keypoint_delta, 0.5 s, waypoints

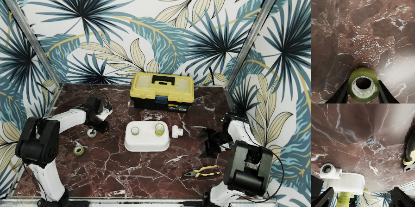R 241 798 375, -50 86 7, -3 7 -100, 89. L -266 862 512, 16 95 28, 88 0 -48, 46. Camera 883, 2 78 62, 100 -3 0

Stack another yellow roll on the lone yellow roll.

R500500500500500505499500496 L499490496490501498509503488
